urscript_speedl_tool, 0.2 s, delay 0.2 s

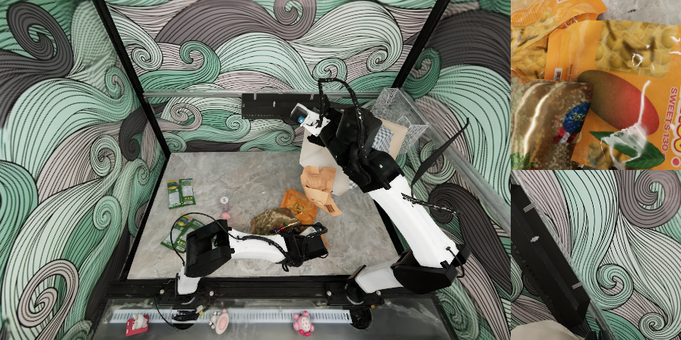R 176 340 515, -19 3 98, 47 -87 12, 3. L 169 793 332, 24 74 63, 62 38 -68, 13. Camera 887, 0 76 65, 100 0 0

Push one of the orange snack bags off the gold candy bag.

speedl(in_tool([0.000, 0.000, 0.000, 0.00, 0.00, 0.00]), a=5) # right
rq_move(255) # right
speedl(in_tool([-0.010, 0.001, 0.025, 0.00, 0.00, 0.00]), a=5) # left
rq_move(223) # left
